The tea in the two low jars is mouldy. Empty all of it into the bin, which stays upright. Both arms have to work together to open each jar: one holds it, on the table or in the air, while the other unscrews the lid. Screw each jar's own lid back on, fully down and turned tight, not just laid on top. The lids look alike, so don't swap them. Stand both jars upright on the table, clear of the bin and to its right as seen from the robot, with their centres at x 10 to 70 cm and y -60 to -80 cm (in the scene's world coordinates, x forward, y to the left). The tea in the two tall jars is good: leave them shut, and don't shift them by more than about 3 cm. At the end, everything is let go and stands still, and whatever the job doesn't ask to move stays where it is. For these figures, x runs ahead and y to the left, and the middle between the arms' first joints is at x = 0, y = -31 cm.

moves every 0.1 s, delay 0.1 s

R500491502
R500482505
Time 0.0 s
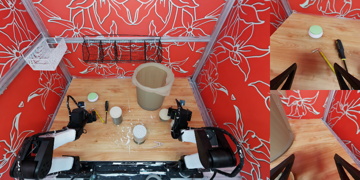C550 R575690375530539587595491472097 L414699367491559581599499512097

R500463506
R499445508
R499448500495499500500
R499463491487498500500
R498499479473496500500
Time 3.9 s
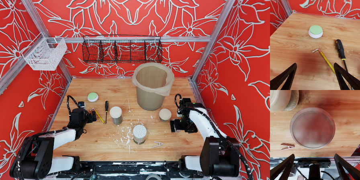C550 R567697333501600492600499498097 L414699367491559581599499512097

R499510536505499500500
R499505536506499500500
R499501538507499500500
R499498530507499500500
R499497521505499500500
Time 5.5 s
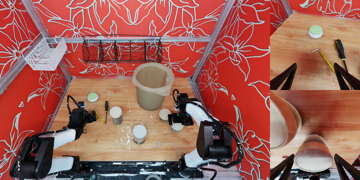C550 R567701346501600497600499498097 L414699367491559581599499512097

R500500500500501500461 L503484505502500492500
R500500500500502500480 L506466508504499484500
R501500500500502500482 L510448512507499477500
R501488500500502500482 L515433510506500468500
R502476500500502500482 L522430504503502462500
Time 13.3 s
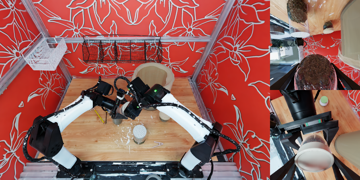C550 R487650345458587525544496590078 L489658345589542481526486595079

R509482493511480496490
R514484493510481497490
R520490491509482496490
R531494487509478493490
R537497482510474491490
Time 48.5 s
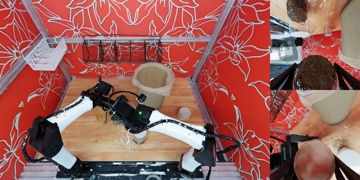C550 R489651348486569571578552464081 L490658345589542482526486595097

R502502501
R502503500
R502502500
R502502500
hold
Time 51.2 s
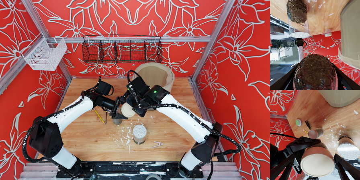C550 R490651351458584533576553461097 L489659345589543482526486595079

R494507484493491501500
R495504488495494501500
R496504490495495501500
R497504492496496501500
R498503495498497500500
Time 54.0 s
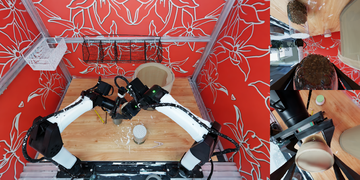C550 R485652346457587524557505582081 L489659345588543483526486596079

R508481494513477493490
R510480494511480494490
R510480494511481495490 L499502501
R514484493510482496490 L499503501
R518486493509483496490 L499503501
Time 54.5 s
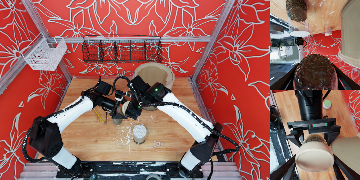C550 R487648344458587525532488594081 L490658345589541481526486595079

R528486489511480496490 L499502501
R537485485513477495490 L499502501
R544486482515472494490 L499502501
R543487480517468493490 L499502501
R537491480515469493490 L499502501
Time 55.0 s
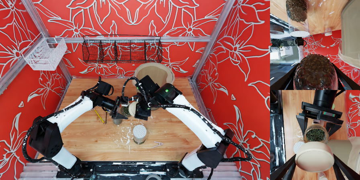C550 R497645341458587527505472596081 L490658345589541482526486595079

R532495480514471493490
R524497482510476495490
R519498485508480497490
R511497489505487499490
R507497491502492500490
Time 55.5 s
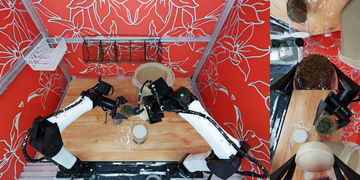C550 R507644335458586528474459587081 L489659345589542482526486596079

R503497493501496501490
R503497493500498502490
R503496494
R503496494
R502496495
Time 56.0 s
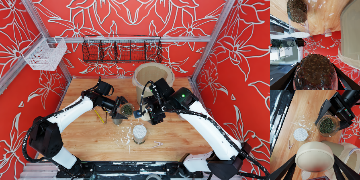C550 R508644334458586527469458585081 L489659345589542482526486596079

R502498496
R501500498
hold
hold
hold
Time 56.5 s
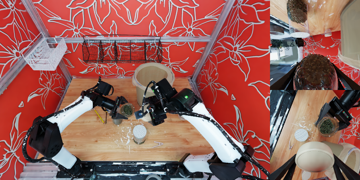C550 R508643333456585527469457585081 L489659345589542482526486596079

hold
L500491507503499499490
L499483514507497499490
L497465528515494498490
L496452538521491498490
L494441550527488499490
L493437557531486500490
L499443564533485501490
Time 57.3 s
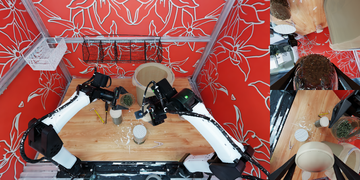C550 R508643333456585527469457585081 L490642356591542498519465592079

L505454570534485503490
L516472579534484505490
L524482586535484506490
L534488588537484506490
L542487587539485506490
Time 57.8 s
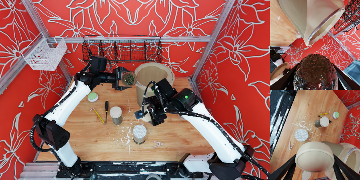C550 R508643333456585527469457585081 L494625380588539528507431572079

L547486582542484506490
L546485578543483505490
L538485565544485507490
L530483554545487509490
L517483539544491513490
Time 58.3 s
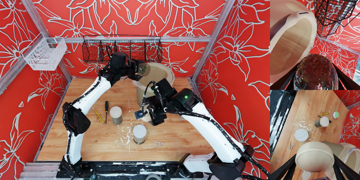C550 R508643333456586527469457585081 L513627403580531552510408539079

L510481528544494517490
L505480519543496519490
L505481516542498521490
L506486513541499523490
L506490512539500524490
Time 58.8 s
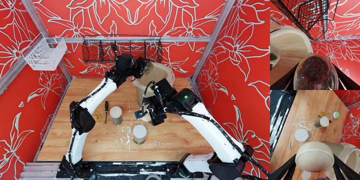C550 R508643333456586527469457585081 L518626408574525562533406498079

L507493511539500525490
L507496511538500525490
L508498510538500526490
L509501509537500526490
L509503507536500527490
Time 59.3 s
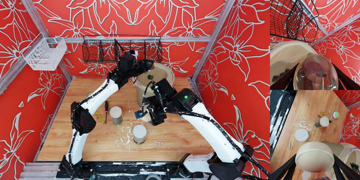C550 R508643333456586527470458585081 L520625408572522566558428461079

L510503505535501527490
L510502503535501526490
L510500502535501526490
L509499502532501523490
L507494501530501520490
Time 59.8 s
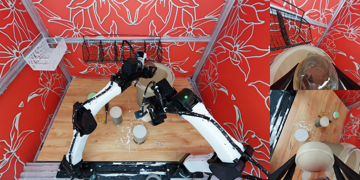C550 R508643333456586527470458585081 L524630406570523568571469437079

L504490503526500515490
L502490504522499511490
L500488505516498505490
L500486506512497501490
L499485505510496498490
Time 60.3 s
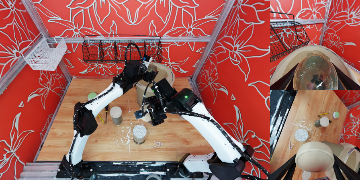C550 R508643333456586527470458585081 L526632405570523568570497429079

L499485505508496497490
L499485505508496496490
L499484505507497496490
L499485504506497496490
L499486503505498497490
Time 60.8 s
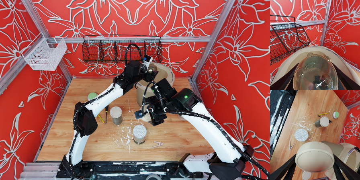C550 R508643333456586527470457585081 L526631405568521570572500430079

L500490502504499497490
L500493501502500498490
L500496500
hold
hold
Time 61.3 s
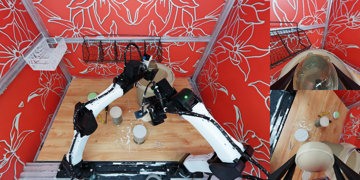C550 R508643333456586527470457585081 L525628406568516572573501431079

hold
L498500500496500497490
L495499501493500494490
L489497502486500488490
L484495502479501483490
L480494501473501479490
L474491502470501476490
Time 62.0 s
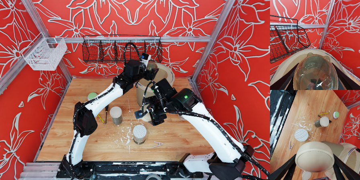C550 R508643333456586527470457585081 L525629406570517570572486432079

L471488500467500475490
L473487496466501474490
L474490490464502475490
L475493485463502476490
L474497480462503478490
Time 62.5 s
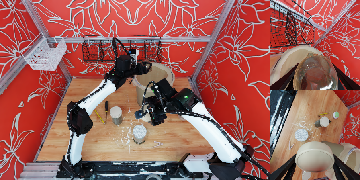C550 R508643333456586527470457585081 L515624407574521564563443447079

L473502477460503480490
L472506473459503482490
L472508470458503483490
L472511464457503484490
L472511460457503485490
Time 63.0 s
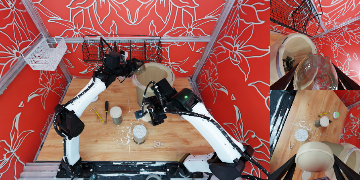C550 R508643333456586527470457585081 L505622399580528554545414478079

L472513455456503486490
L473513452456503487490
L476518450455503488490
L479522450454503489490
L483529451453503491490
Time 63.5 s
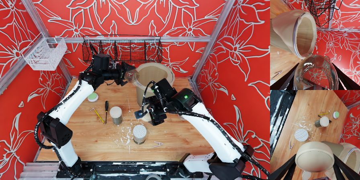C550 R508643333456586527470457585081 L494623384585535538530407519079

L485533451453503492490
L488538452452503493490
L490540451452503494490
L494543452452503495490
L496546453452503496490
